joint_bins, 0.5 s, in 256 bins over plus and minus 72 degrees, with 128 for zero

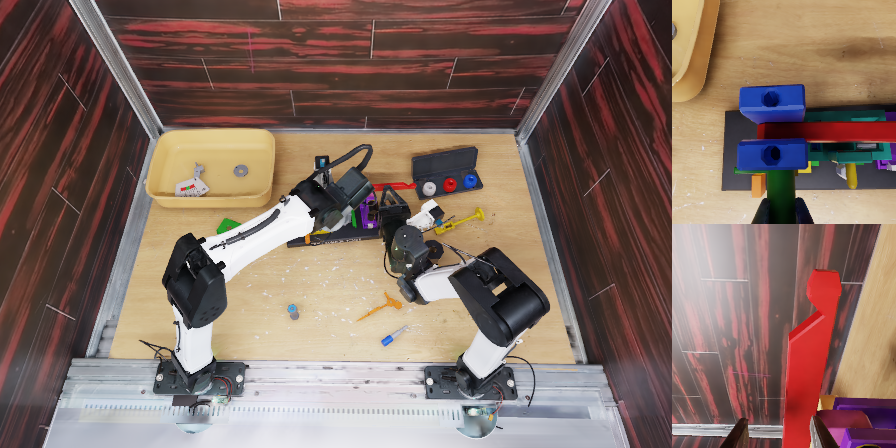R joints 34 98 30 69 26 88, 396 -121 179, 99 14 1, 1 -2 -100, 35. L joints -49 110 98 -57 -34 -48, 364 36 175, 61 15 -78, 12 -99 -9, 14. Camera -137 -15 981, 49 2 -87, 2 -100 -1

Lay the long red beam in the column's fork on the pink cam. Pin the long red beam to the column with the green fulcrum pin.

128 128 128 128 128 128 92 132 117 113 146 138 127 27
